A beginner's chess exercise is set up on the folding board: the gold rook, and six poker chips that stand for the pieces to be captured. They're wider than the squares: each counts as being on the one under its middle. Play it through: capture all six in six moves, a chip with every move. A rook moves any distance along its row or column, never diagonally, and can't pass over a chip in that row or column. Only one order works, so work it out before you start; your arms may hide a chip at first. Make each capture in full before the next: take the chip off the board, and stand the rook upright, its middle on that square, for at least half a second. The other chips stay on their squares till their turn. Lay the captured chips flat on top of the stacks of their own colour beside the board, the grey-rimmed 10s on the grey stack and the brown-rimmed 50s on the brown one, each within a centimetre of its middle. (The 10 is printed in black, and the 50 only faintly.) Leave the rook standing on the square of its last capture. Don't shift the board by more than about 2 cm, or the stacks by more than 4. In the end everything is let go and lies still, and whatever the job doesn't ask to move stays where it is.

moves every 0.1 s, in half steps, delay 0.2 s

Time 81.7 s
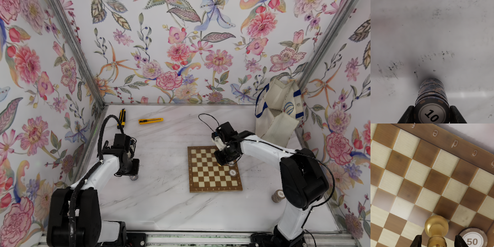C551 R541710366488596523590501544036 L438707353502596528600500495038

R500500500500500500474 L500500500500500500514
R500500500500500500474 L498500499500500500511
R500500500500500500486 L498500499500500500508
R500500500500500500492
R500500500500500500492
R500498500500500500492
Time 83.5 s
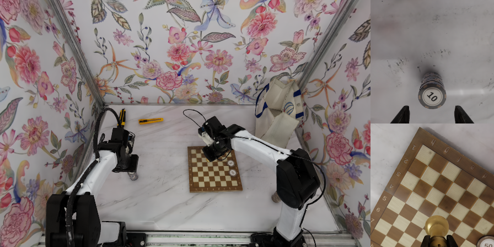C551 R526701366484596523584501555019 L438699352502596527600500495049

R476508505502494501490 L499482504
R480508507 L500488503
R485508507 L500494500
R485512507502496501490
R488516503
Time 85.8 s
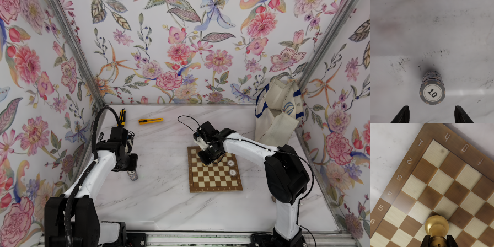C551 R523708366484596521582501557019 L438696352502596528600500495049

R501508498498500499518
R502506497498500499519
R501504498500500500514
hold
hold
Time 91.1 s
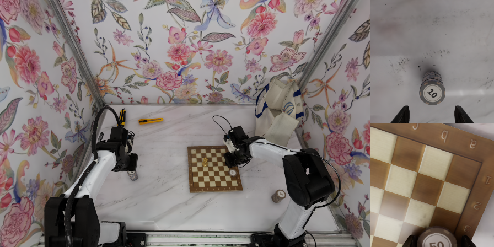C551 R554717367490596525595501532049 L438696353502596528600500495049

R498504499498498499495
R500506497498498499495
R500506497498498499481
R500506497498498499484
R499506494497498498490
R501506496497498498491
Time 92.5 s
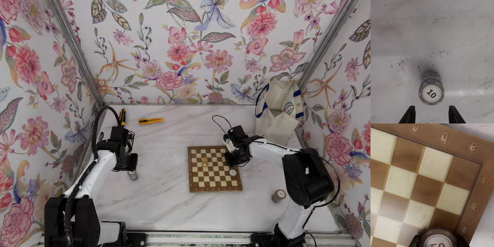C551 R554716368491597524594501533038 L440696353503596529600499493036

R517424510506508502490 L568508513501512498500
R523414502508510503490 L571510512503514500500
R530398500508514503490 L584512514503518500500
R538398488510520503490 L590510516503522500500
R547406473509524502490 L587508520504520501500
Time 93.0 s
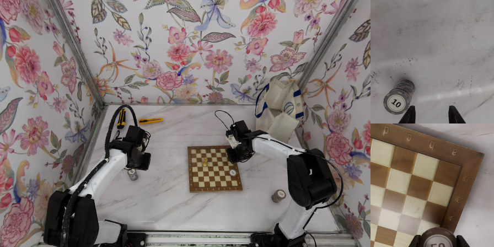C551 R558708369492597524596501529038 L457695354509595530598497479036

R556418457506526502490 L587508520506522499500
R564436440504530501490 L589510518506524499500
R568454428502532501490 L589510518507524500500
R567466423500532500490 L590510516506526499500
R565470426503534500490 L593510516507526498500
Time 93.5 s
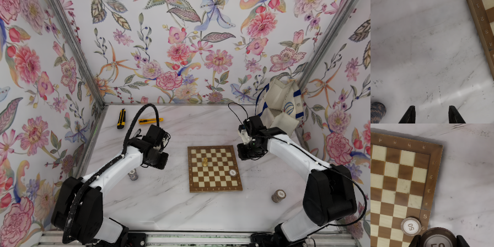C551 R566696363494596528598501518038 L473695357516594531593496464036

R563472427503534500490 L593512516507528498500
R563476425503534500490 L594512517507528500500
R563480425503534500490 L597514514507530500500
R563484425504532498490 L598514515506530499500
R561486423504532498490 L595516513506530499500
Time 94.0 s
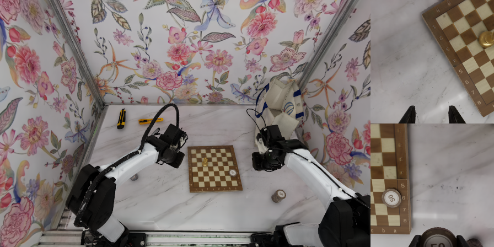C551 R580693348500596528600501497038 L493695360524592532585497447036

R561490423504530498490 L595518513506528499500
R560492425504526498490 L594520510506526499500
R553496432501522498490 L588522508504524498500
R538496448501516498490 L566520504503518500500
R528500459501510498490 L554524505502516501500
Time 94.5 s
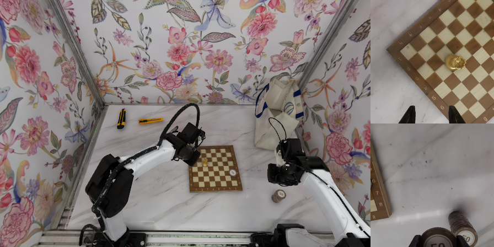C551 R592693333506596529597501478038 L510696363531590532575497434036

R523504465501506498490 L545526503502512501500
R521504468 L545530503500512503500
R517500473503502500490 L540532500500512503500
R511498478 L536528499499510502500
R506496485504500501490 L527524497499508502500
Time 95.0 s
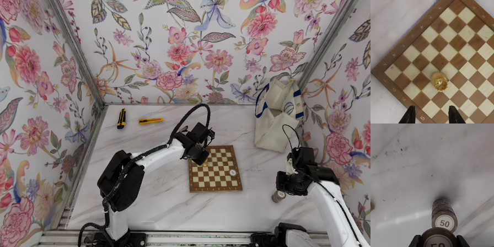C551 R598695327509596527596499471038 L518698365534589531570498429036

R500502490 L522524497499506502500
R500506493503500502490 L520528497
R499510494 L520532497
R503508500503500502490 L520534497
R500502503 L518530496
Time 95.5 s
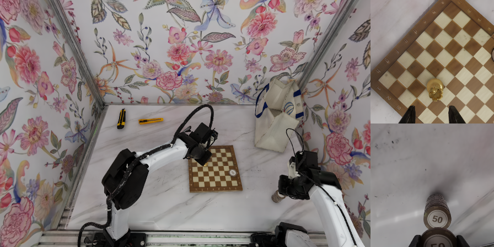C551 R599697324509597525596499470038 L520699365534589531569498428036

R500496507506500499490 L515524496
R498492506507500500490 L512522497
R498492506507500500490 L512522497
R499492504507500500490 L511522496
R499492504507500500490 L511522496
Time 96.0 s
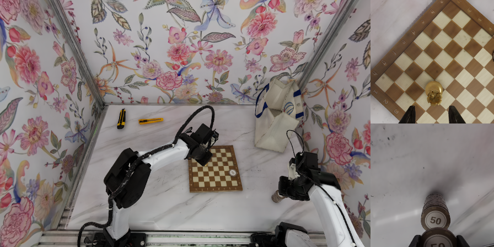C551 R599698324508597524596499470038 L521700365535589531569498428036

R499492504506500499490 L509520494
R498494503 L505512496
L503504500
hold
hold
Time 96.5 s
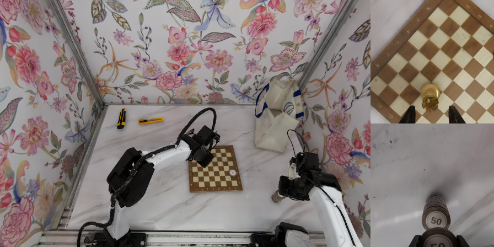C551 R599697324509596526596499471038 L523703365534589529568498427036

hold
R500512503 L500510503
R501522506 L500518503
R501524506 L500518503
R502522507 L500520503
R503520510 L499518502
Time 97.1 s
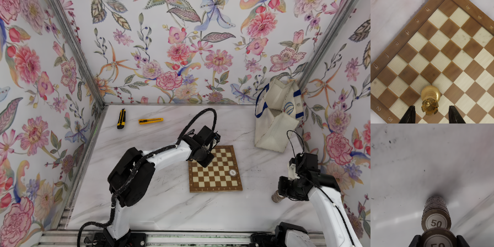C551 R599700324509596526596499471038 L523704365535589530568498427036

R501520508 L498522503
R502522507 L496522502
R501518506 L494522501
R502518504 L493520500
R502516504 L492520497
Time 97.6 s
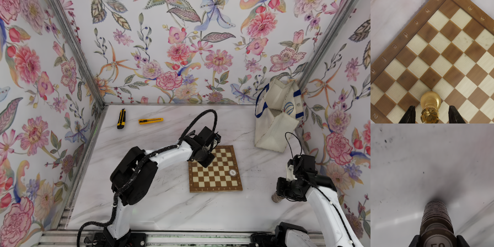C551 R600703325509596527596499471038 L524706366535589530568498426036

R500512503 L491520496
R500508503 L489520495
R500504500 L488520493
R500504500 L488520493
R500506497 L490516493
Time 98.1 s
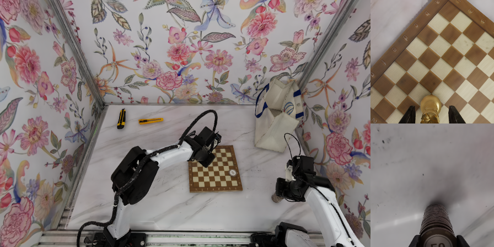C551 R600705326509596527596499471038 L525706367536588531568498426036

R500506497 L494510495
R500504497 L497504498
hold
hold
hold
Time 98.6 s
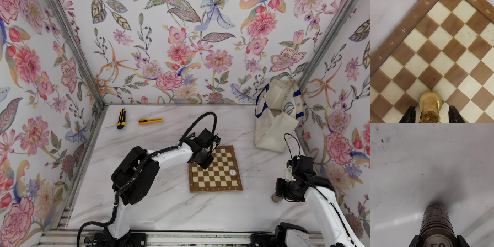C551 R600705326509596527596499470038 L524709366534589529568498426036

hold
R500500500500500500514 L500498500500500500473
R500500500500500500512 L500498500500500500473
R500500500500500500509 L500498500500500500486
L500498500500498500491
L500498500500498500491
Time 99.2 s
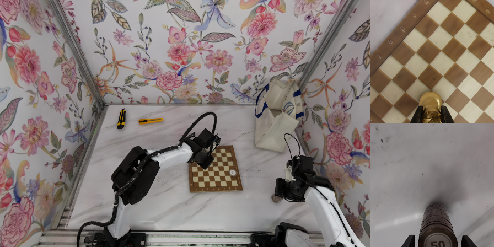C551 R600705326509596527595500470050 L524709366534589529568498426019

L500498500500498500491
R500492500 L505476506504500498490
R500484500 L512454511508500493490
R500464500 L522440511508500493490
R500446503 L533426509506502495490
R501436506 L557424507506504495490
R500442500 L574436497502508497490
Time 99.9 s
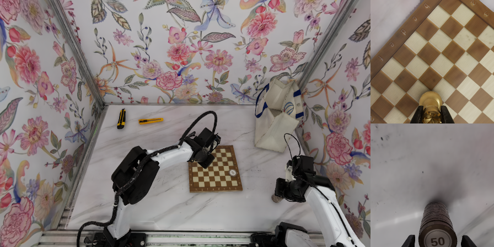C551 R600704325509596526595500470050 L525706367535589530567498426019

R498460493 L558470493499506502490
R499476492 L555498486495508506490
R498486493 L557510487493508510490
R500488497 L552504494495506506490
R500486500 L560504492496506505490
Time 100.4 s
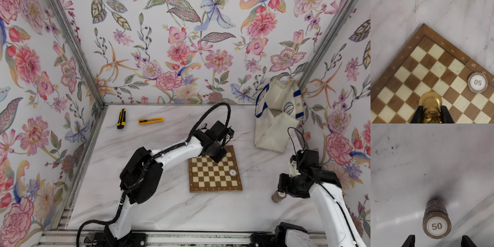C551 R600696326509596526595500470050 L540697367540587530562498422019

R500486503 L553510489496506505490
R500488503 L544510495496504505490
R500490503 L533520492496504505490
R500496500 L525524493496502505490
L524524498498502503490
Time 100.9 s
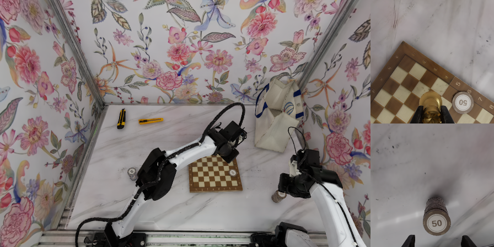C551 R600695326509596526595500470050 L551699367540588527558498419019

L520516497
L512514497
L510512497499502502490
L510512500
L511516498
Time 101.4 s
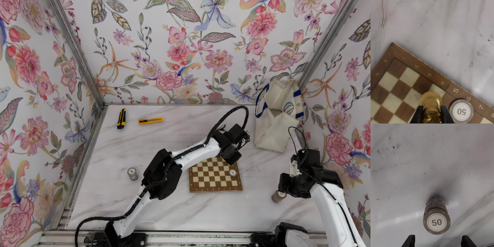C551 R600695326509596526595500470050 L553703367539589525557498418019

L511514498
L511510498
L513512499500500500490
L511512498
L510512497
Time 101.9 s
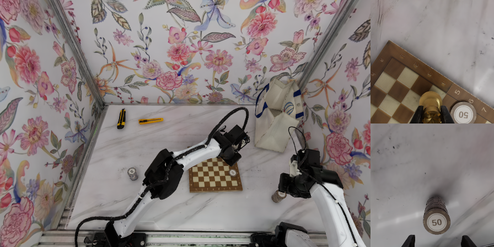C551 R600695326509596526595500470050 L554706367538589525557498418019

L508502499
L510496500
L509494502
L509494502
L507496500
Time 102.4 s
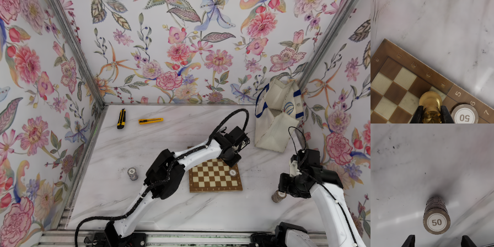C551 R600695326509596526595500470050 L554708366537590524557498418019

L506500499
L501502498
hold
hold
hold
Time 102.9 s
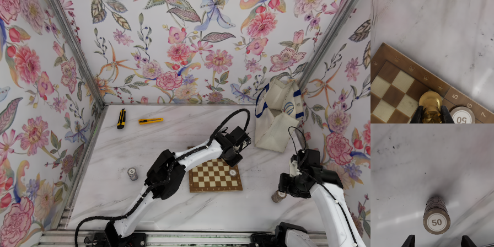C551 R600695326509596526595500470050 L555707366538589524557498418019

L497504500
L498510499
L498512499
L497514498
L497514498500502500518
L495512496500502500518
L497508498500502500513
L498504499
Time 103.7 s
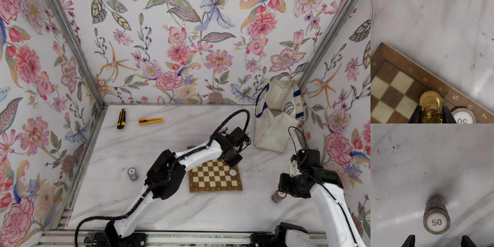C551 R600695326509596526595500470050 L555708366538589524557498418029

hold
hold
L499474502502500497500
L505446504505500494500
R491502506500498500500 L486430492505500496500
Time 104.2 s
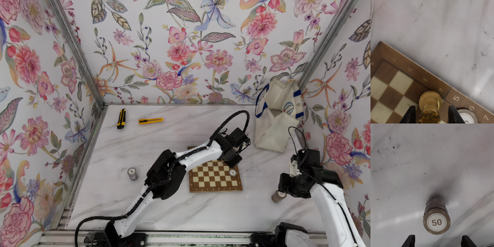C551 R600695326509596526595500470050 L555709366538589524557498418035

R482502511500494500500 L468416479504500498500
R463504523500490500500 L444416461502500501500
R453506530500488500500 L430426451500500503500
R455506534500488500500 L431446452499500504500
R450504540503486500500 L431464452498500506500
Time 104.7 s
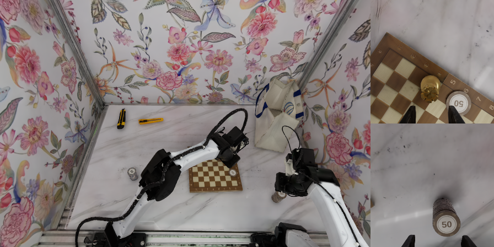C551 R594696328506596527598500479050 L548702361537590524557498418035

R443504547503482500500 L430474453497502508500
R439504549504480498500 L431478452497502508500
R439506549504478498500 L430474453498502506500
R442504549504478498500 L428472452498500506500
R444504549504478498500 L430474453498500506500
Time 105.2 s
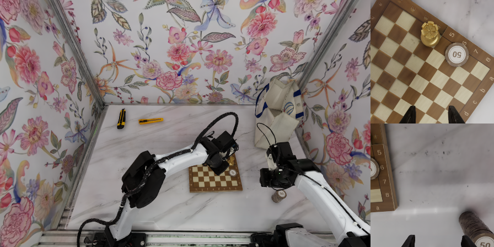C551 R582697335501596527600501495050 L535701352532593520557498418035

R440508551506476499500 L430476453498502506500
R438512551506472499500 L425482450498502509500
R441512546503472500500 L428484452498502509500
R439520549503470500500 L436484458498500509500
R440524548503472500500 L446486465498500506500
